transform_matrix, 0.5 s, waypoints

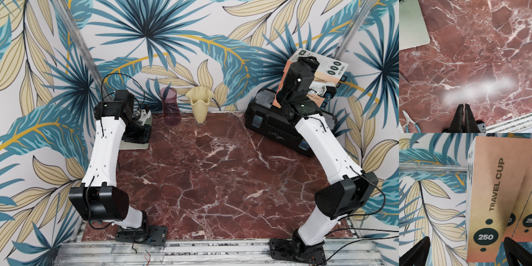R 503 -266 465, 84 -54 -2, -3 0 -100, 89. L 288 310 259, 28 -16 -95, -10 -99 14, 1. Camera -135 55 883, 61 6 -79, 10 -100 0
right matrix: -0.544 -0.028 0.839 0.503 -0.839 -0.004 -0.544 -0.266 0.019 -1.000 -0.021 0.465; gripper: 0.089
left matrix: 0.955 -0.096 0.281 0.288 -0.052 -0.985 -0.162 0.310 0.293 0.141 -0.946 0.259; gripper: 0.001

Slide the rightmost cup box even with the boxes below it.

right matrix: -0.552 -0.018 0.834 0.500 -0.834 -0.005 -0.552 -0.270 0.014 -1.000 -0.012 0.472; gripper: 0.090
left matrix: 0.955 -0.096 0.281 0.289 -0.052 -0.986 -0.161 0.310 0.292 0.140 -0.946 0.258; gripper: 0.002
